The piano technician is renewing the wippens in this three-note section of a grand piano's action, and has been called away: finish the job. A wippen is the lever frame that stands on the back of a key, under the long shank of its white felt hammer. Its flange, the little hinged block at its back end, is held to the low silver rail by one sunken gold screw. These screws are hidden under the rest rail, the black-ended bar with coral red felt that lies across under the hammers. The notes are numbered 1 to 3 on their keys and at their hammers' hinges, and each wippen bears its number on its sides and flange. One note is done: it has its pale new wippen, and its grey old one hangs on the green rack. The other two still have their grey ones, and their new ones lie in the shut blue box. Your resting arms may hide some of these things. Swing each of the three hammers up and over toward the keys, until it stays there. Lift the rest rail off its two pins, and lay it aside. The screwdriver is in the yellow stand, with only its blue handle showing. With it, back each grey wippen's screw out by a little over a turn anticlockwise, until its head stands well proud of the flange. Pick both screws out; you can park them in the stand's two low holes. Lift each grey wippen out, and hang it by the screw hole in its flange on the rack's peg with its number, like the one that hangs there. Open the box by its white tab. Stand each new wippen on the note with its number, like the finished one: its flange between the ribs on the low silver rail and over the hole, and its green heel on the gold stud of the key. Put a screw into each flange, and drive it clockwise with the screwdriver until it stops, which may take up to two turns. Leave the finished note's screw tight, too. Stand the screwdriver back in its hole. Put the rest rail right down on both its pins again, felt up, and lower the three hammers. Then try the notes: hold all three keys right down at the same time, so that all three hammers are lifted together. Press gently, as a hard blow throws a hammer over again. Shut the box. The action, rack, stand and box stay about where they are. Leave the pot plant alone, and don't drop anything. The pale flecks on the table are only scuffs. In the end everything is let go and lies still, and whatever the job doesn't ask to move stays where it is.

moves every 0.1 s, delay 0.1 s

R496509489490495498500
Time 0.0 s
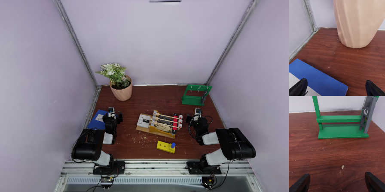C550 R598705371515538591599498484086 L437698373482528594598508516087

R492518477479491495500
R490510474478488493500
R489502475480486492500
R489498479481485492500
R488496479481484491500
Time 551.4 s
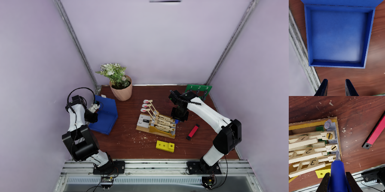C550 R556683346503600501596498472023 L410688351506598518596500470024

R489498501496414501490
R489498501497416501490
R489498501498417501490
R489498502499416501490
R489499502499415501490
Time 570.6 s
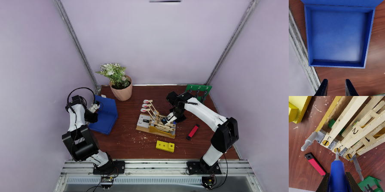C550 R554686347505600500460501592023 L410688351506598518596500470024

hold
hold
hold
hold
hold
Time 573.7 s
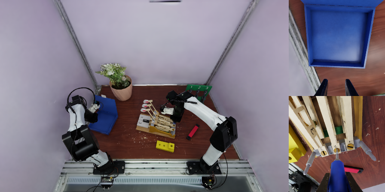C550 R553685348503600501546498589023 L410688351506598518596500470024

R502493496503493501490
R501495497502494501490
R501494497502494501490
R501493499503495501490
R501494499503496501490
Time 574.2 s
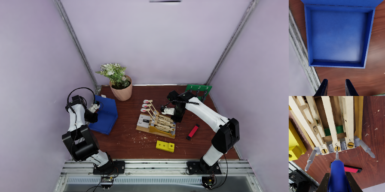C550 R554684347503600502544497590023 L410688351506598518596500470024

R501497500
hold
R499502502
R499502502
R499502502
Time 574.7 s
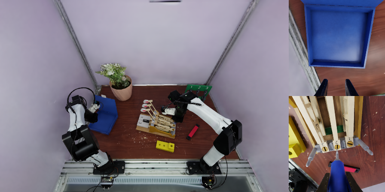C550 R554682346501600504541496591023 L410688351506598518596500470024

R500502502
R500502502
hold
hold
R502493502498484498490
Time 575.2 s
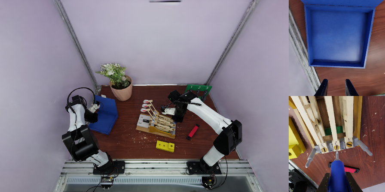C550 R554682347501600504541495591023 L410688351506598518596500470024

R505485503497467497490
R503481507497454497490
R501482510499448497490
R501489510499444497490
R500494510499442496490
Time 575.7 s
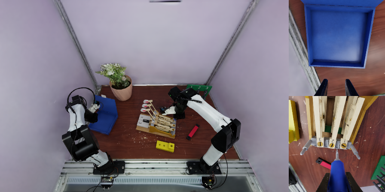C550 R553677350501600506502494600023 L410688351506598518596500470024

R500499512499441496490
R498502514500440497490
R500510512500446497490
R500515511500452497490
R501514507500467498490
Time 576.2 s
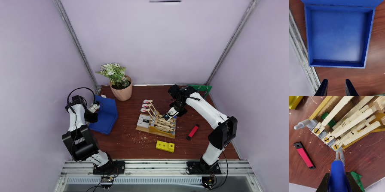C550 R553678355501600507440495580023 L410688351506598518596500470024

R502512502498479498490
R502508501498489499490
R502506500498494499490
R503507499497497499490
R503507498497498499490
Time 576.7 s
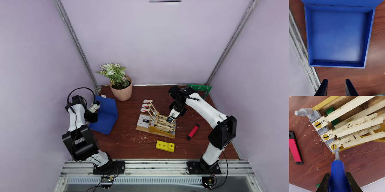C550 R554680356501600508424496564023 L410688351506598518596500470024

R503506498497498499490
R502505498
R501504498
R501504498
R501504498
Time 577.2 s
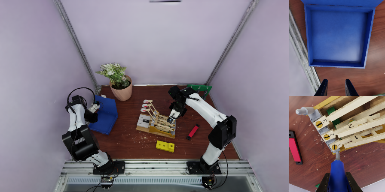C550 R554681356501600507423496563023 L410688351506598518596500470024

R501503498
R501503498
R501501498
R500500497
R500500497
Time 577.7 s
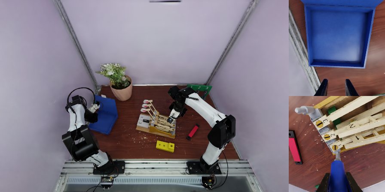C550 R554682356501600506422497563023 L410688351506598518596500470024

R500500498
hold
hold
hold
hold
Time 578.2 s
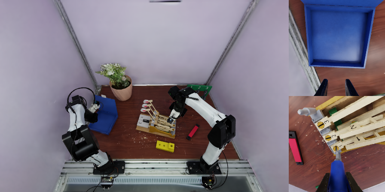C550 R554682356501600505422498563023 L410688351506598518596500470024

hold
R500501501
R501502501500501500490
R502503501499502500490
R502504501
R502505501
R501505501499501499490
R500504501
R500503502
R500501501
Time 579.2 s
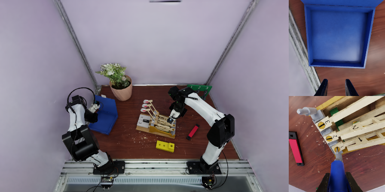C550 R555684356502600503423500564023 L410688351506598518596500470024

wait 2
R500502501499501499490
R500503500
R500505500498501499490
R500505501
R501505501
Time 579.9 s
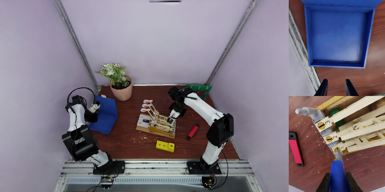C550 R555685356503600502423501564023 L410688351506598518596500470024

R501504501
R500504501
R500505501
R500504501
R501504501
R501504501
R501504500
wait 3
R502500499500518499490
R502500499500536499490
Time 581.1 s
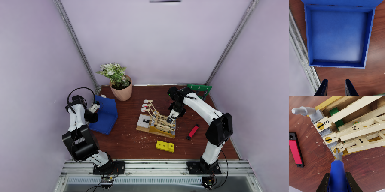C550 R555686356503600501424502565023 L410688351506598518596500470024

R503500499500550499490
R504500500500558499490
R503500501501563499490
R503500502501564499490
R503500502501565499490
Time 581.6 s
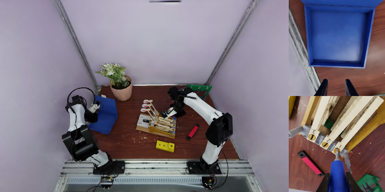C550 R555685356502600499472501596023 L410688351506598518596500470024

R503500503501564499490
R503500503501547499490
R503500503501530498490
R503500503501515498490
R503500503501508498490
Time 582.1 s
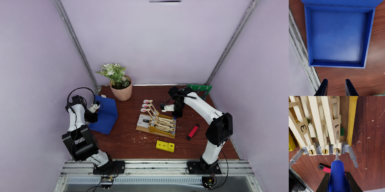C550 R555685356501600498530501595023 L410688351506598518596500470024

R503500503501504498490
R503500503
R503500503
R503500503
R502500503
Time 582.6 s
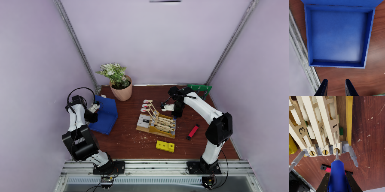C550 R555686356502600498536501593023 L410688351506598518596500470024

R503500502
R502500502
R502500502
R502500502
hold
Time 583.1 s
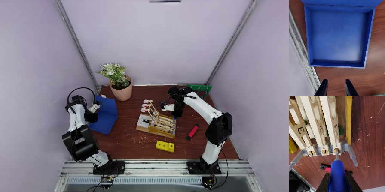C550 R555685356503600498536501593023 L410688351506598518596500470024

hold
R498500499
R496500497
R496500497
R496500497
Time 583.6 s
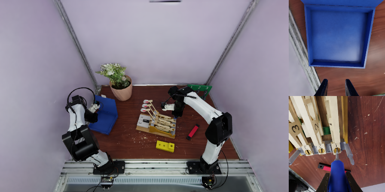C550 R557686357505600500536498593023 L409688351506598518596500470024

R497499497
R498498497
R498498497
R498498497
R498498497
R498498497
R498498497
R498498497
R499498497
R499498497
R499498497
R499498497
R499498498
R499498498
hold
R500498503
R501498503
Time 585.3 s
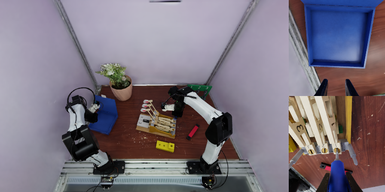C550 R556685356504600498536501593023 L410688351506598518596500470024

R501498503
R501498501
R501498499500500500490
R501499500
R501499501
R501498501
R501498501
R501498501
R501498501
R501498501
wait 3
R500499502
R499499502
